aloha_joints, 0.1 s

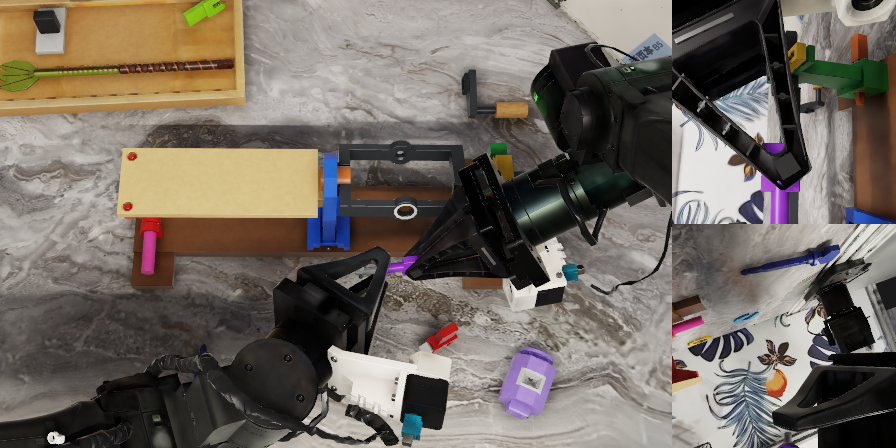R joints 15 100 69 -73 -62 99, 227 -92 156, -32 84 -44, -91 -15 38, 7. L joints -70 86 34 33 -30 66, 215 -53 158, 75 -60 -28, -36 -2 -93, 27. Camera -4 -6 834, 36 -2 -93, 1 -100 3
[-1.228, 1.506, 0.598, 0.575, -0.528, 1.158, 0.29, 0.262, 1.753, 1.204, -1.266, -1.089, 1.735, 0.07]

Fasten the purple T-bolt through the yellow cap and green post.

[-1.228, 1.508, 0.603, 0.571, -0.528, 1.158, 0.30, 0.258, 1.747, 1.199, -1.234, -1.080, 1.750, 0.00]
